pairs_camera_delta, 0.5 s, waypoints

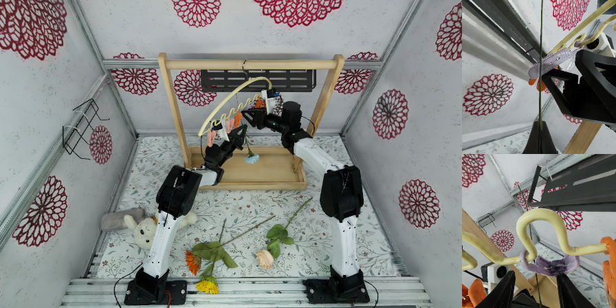R 64 -165 882, -85 -38 35, 47 -29 83, 47. L 55 -110 924, 63 -77 14, 47 22 -86, 1. Camera 891, 0 -64 -77

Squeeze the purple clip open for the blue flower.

R: position x=+0 y=-1 z=-5 rotation rx=+1.1 ry=-0.2 rz=+0.3 grip=+1 | L: position x=+0 y=+1 z=+2 rotation rx=-0.4 ry=-0.3 rz=-0.1 grip=-1
